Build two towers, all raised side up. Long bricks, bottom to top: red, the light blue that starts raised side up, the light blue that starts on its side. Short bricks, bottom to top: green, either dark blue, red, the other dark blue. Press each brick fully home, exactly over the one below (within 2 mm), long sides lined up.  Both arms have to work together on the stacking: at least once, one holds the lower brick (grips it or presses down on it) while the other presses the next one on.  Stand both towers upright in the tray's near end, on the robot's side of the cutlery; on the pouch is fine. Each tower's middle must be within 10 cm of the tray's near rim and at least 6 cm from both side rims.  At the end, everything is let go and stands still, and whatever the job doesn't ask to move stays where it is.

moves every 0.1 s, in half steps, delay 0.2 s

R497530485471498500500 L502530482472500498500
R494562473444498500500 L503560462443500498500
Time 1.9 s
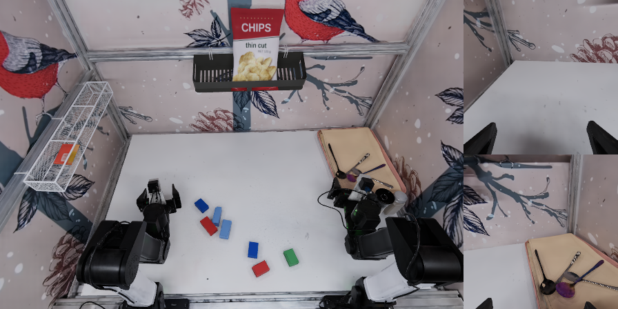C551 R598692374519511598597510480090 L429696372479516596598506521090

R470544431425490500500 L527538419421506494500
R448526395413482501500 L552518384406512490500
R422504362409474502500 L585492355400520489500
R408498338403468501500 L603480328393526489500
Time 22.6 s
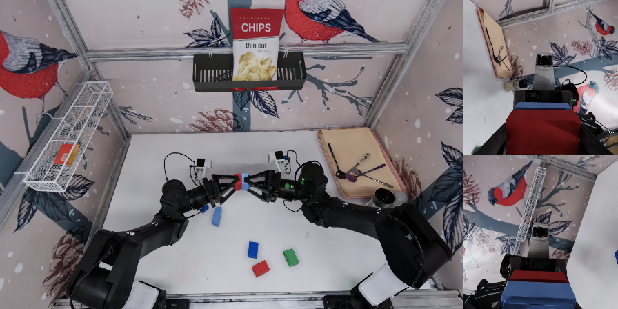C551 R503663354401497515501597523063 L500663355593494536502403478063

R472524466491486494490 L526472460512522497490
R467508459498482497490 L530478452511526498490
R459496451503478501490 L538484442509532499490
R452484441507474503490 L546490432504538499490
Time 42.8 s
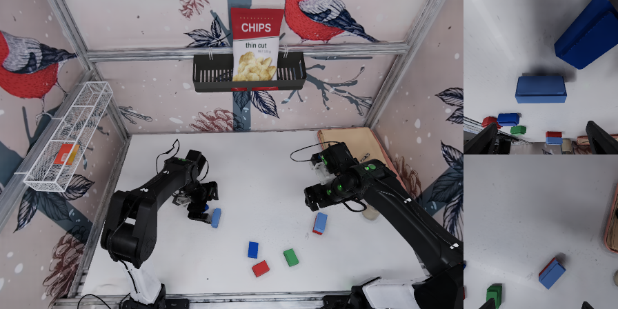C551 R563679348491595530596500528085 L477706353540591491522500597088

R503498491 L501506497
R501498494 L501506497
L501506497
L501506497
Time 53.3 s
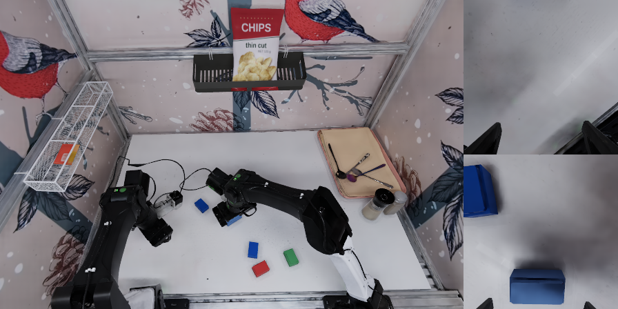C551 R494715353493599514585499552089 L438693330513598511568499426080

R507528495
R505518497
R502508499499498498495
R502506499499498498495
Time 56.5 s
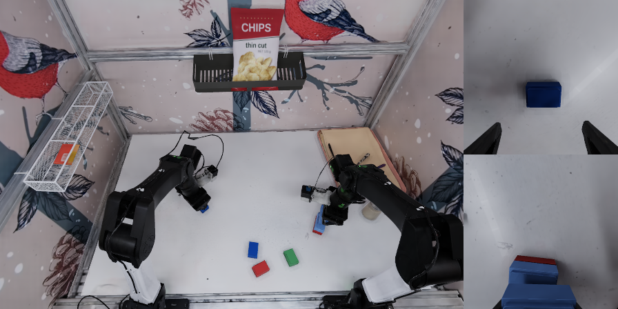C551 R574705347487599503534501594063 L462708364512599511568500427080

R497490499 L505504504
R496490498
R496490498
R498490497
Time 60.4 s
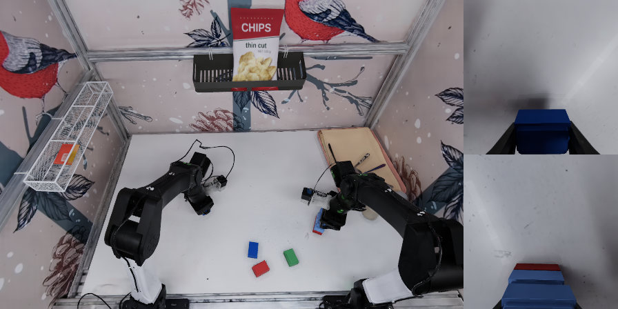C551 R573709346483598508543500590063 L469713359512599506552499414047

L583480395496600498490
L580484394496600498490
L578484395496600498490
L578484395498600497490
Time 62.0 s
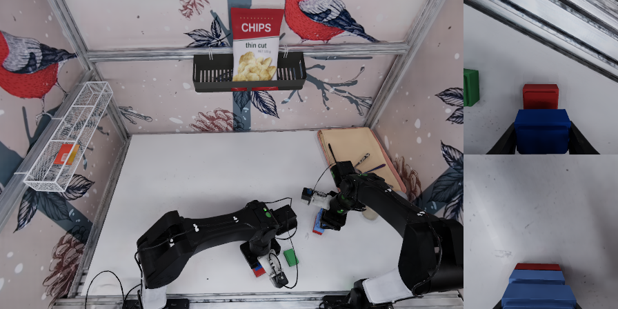C551 R573709346483598507543500590063 L515708309506599486410499455047

L508502494
L508502494
L508502494
L507502495
L506498498
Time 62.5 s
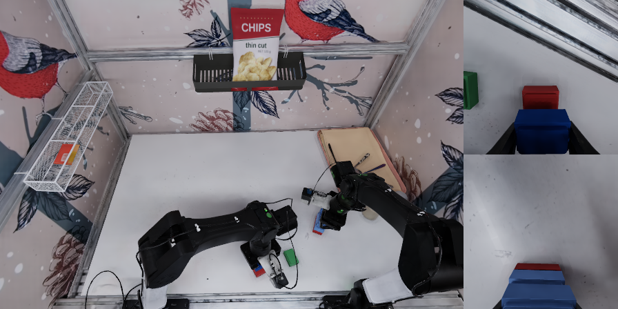C551 R573709346483598507543500590063 L516709309506599486410499456047

L504496499
L503498501
hold
hold
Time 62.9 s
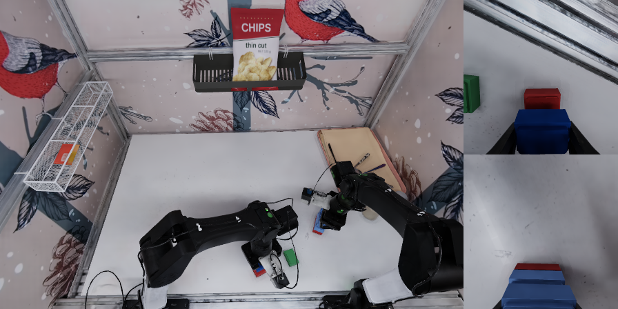C551 R573709346483598507543500590063 L516709309507599484410499457047

hold
R499498498 L504514499502498499490
R498498497 L511526498503498498490
R498498497 L504532495
L493536490499498503490
R501502497 L490526492
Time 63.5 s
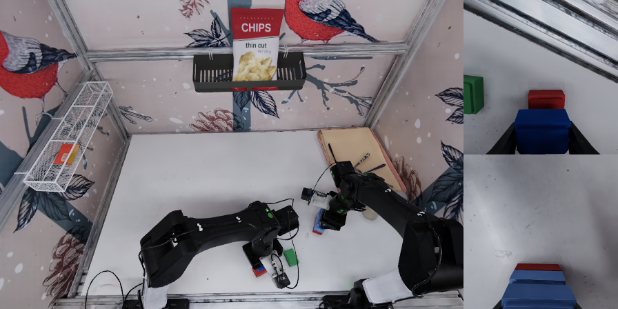C551 R573709345483598507542500591063 L518710309508598485410501457047

R501506497 L493516497
R501508497 L496510498
R501508497 L493508497
R501512497 L492508496
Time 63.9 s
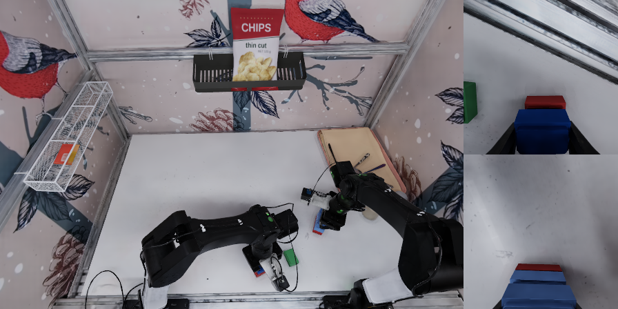C551 R573709345483598507542500591063 L518713308508598485409501458047

R501514494 L492508496
R500514493 L493508497
R500512493 L496504498
R501510494
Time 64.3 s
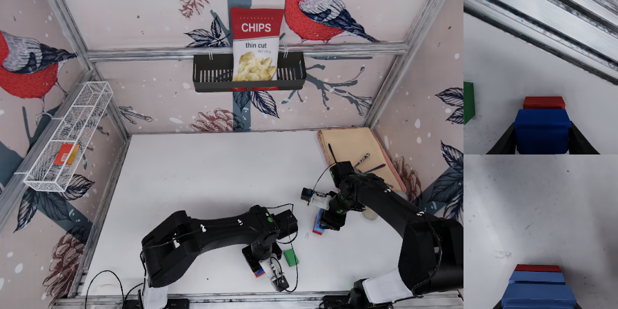C551 R573709346483598508542500591063 L517714308507598484410500457047

R501510494
R501510494
R501508494
R501506494
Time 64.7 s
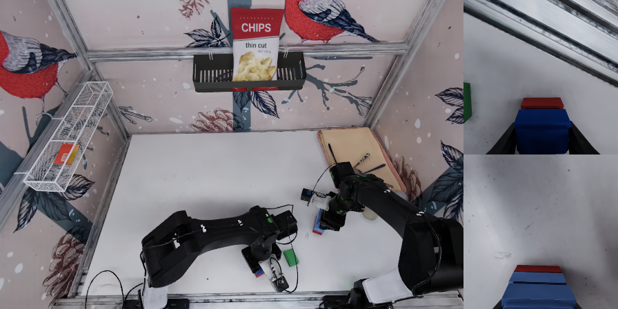C551 R573710346483598508542500591063 L517714307507598484410499456047

R501506494
R501506494
R502512472486500500490 L498504504
R504516449474500498490 L495508506501498502490
R505518433467500498490 L495512506
R507520418462500497490 L496512505
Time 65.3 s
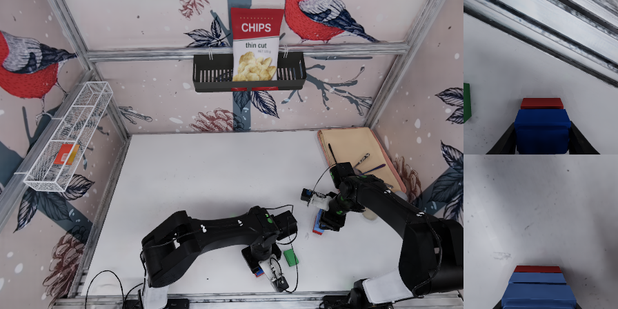C551 R573710345483598508543500591063 L517714307507598484410499456047

R508522419461500496490 L496510505
R510524416461500496490 L496510505
R512528433467500494490 L496510505
R513532452475500493490 L496510505
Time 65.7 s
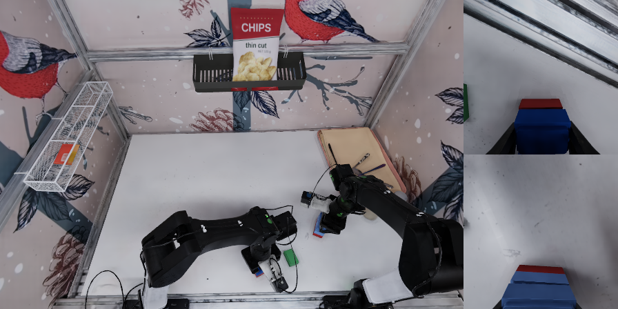C551 R573711342482598503543505590063 L516715307507598484410499456047

R513536467482500491490 L496510505
R515540483486500490490 L496510505
R519550482487500487490 L496510505
R522558483487500487490 L497510507
R523560477485500486490 L496510505
R523556477485500486490 L496510505
R523554477484500487490 L497510507
R523554477484500487490 L496510505
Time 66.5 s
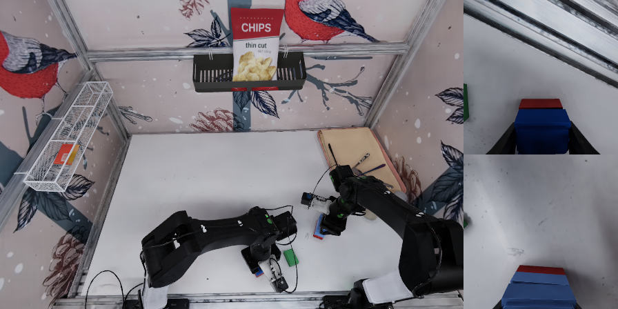C551 R573711341482598502543506590063 L516715307507598484410499456047

R523554477484500487490 L496510505
R523554477484500487490 L496510505
R521554478484500487490 L496510505
R521554478484500487490 L496510505
R521554478484500487490 L496510505
R523554477484500487490 L496510505
R514524485492504491490 L500512514506498501490
R505496494498506497490 L505512521509498499490
R505484494499508498490 L509512530512496497490
R505480494498508497490 L511510534513496498490
R505486494498506497490 L506514530512496499490
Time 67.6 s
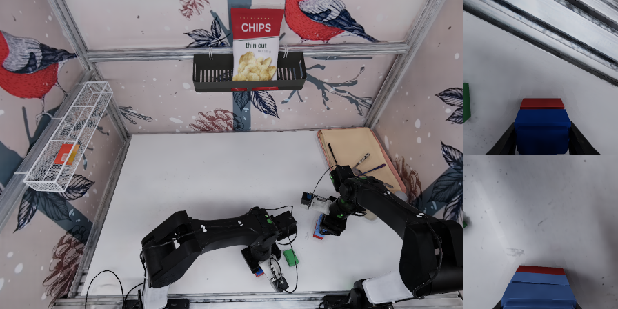C551 R573711341482598503543506590063 L517715308507599485410500456047

R505494494 L505518528512498499490
R505494497 L496526522509498506490
R506494498 L486536515507498510490
R505498497 L476544504501500516490
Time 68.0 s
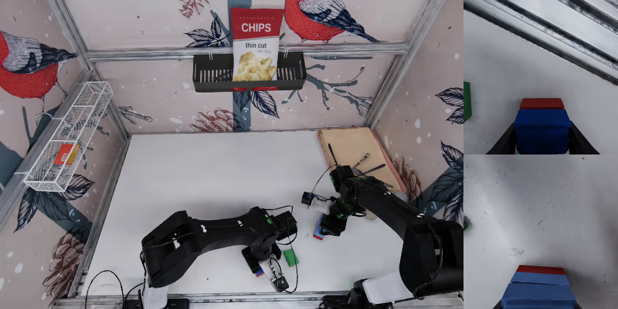C551 R573711341482598502546506589063 L517715308508599485410500456047

R507500495 L465554495498500521490
R507500495 L453566491495500528490
R507500495 L443576488493500532490
R505500497 L440574487494500533490
R507500495 L438576487494500533490
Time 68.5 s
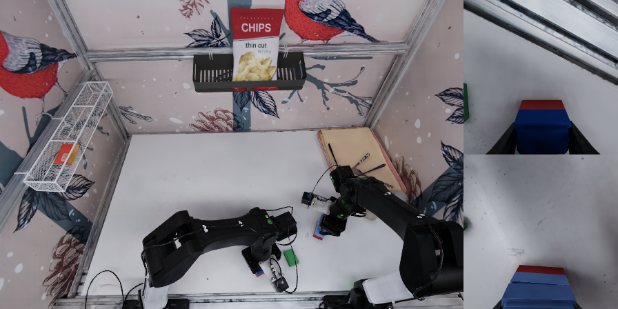C551 R573711340482598502546506589063 L517716308507599485410500456047

R507500495 L442574489495500532490
R505500497 L442574489495500532490
R505500497 L442572489495500532490
R505500497 L442574489494500533490
R505500497 L442574489494500533490
R505500497 L442572489495500532490
R502498496 L442572489495500532490
R501498497 L442572489495500532490
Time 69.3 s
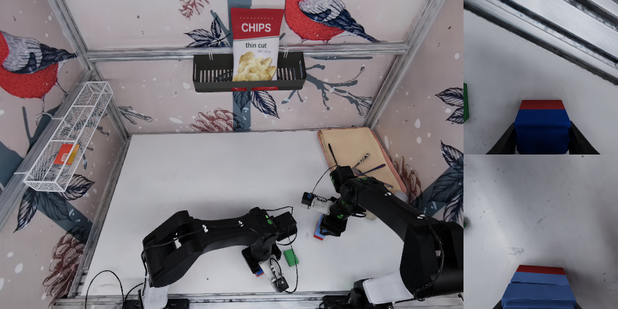C551 R573711340483599503546506589063 L517716308507599485410500456047

L442574489495500532490
L442574489495500532490
L442572489495500532490
L458552492496500522490
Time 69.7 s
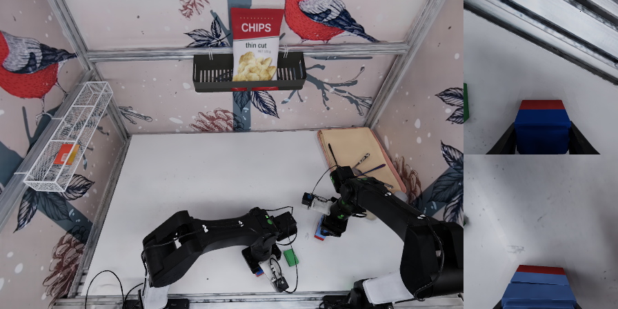C551 R574711340484599502546506588063 L517716308507599485410500456047

L476530497496500512490
L487516499497500507490
L494506499498500501490
L484478499496490505490
L477450499495478511490
R499508498498498501490 L477432516496450508490
R501516494496498501490 L488418535499424503490
R505522489492500498490 L491420557503402498490
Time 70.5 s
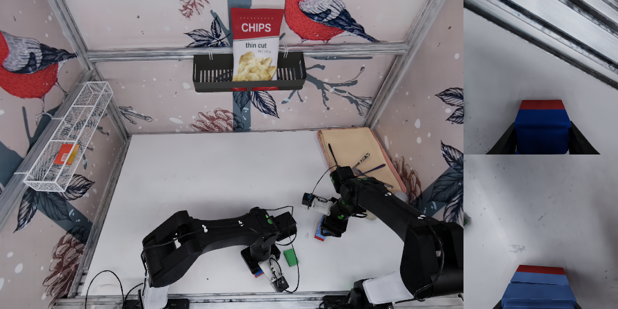C551 R574711340484599502546506588063 L516715307505599484413497451047

R506526484491500497490 L490430570505390497490
R506530481488498496490 L486446568505394497490
R509536477487498495490 L486454565505402497490
R513544469483500492490 L491464557505420494490
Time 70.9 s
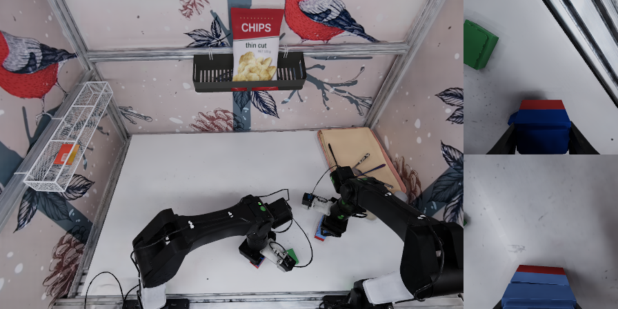C551 R574711340484599502546506588063 L514706314510599488442496419047

R517552461479500490490 L496470554509434492490
R519554460478500489490 L497484541509458492490
R519556458475498488490 L496498529507476495490
R517552461476498490490 L495500521507488495490
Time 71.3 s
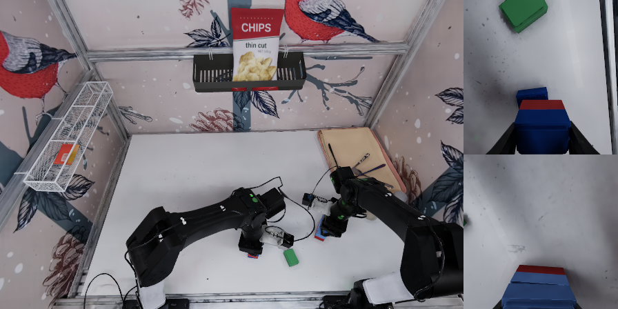C551 R574711340484599502546506588063 L512704320513599493476496403047

R517552461476498490490 L498494518507492495490
R517550461479500490490 L500490517507494495490
R517550461479498490490 L501486519507496495490
R516548463479498490490 L501484519507496495490
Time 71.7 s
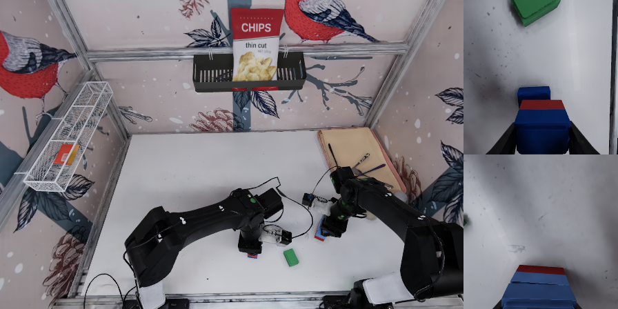C551 R574711340484599502546506588063 L511706321513599493482496402047

R516552463476498490490 L501484519507496495490
R516552463476498490490 L501486516507496495490
R518550463479500490490 L503486512507498495490
R517548461479500490490 L505488507
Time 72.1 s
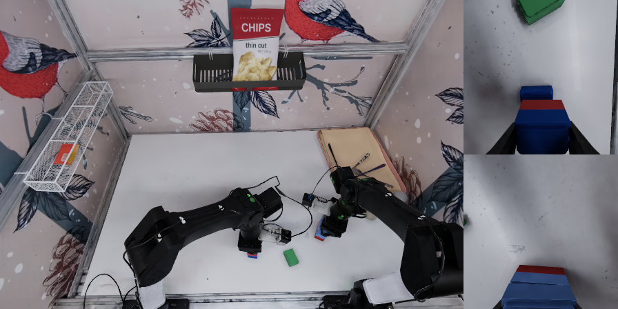C551 R574711340484599502546505588063 L511706322513599494483497402047

R516548463479500490490 L502492503
R516552463476498490490 L501496502
R517552461476498490490
R518550463479498490490
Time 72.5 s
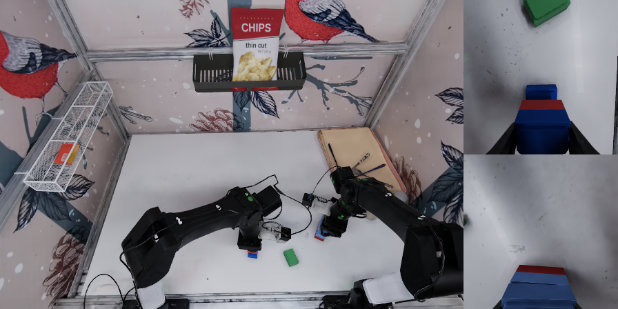C551 R574711340484599502546505588063 L511704323515599497483499401047

R511524478489502495490 L508512504501498497490
R503498493499506498490 L513526508502496496490
R501488494500506500490 L507534503502498499490
R502474496500506500490 L497540495498498504490
R503472501 L492536491496500508490
R501472509 L493528493495500506490
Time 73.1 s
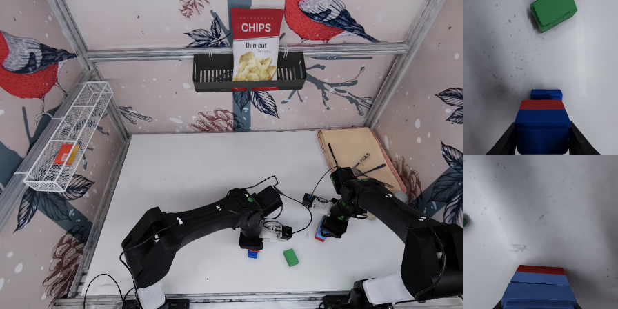C551 R574711338485599501548506588063 L513705324517598499485502401047

R501480516507502500490 L495524493496500505490
R502486518507502500490 L494526492495500506490
R502492518507502500490 L494526492495500506490
R502496520507500500490 L492526491495502506490
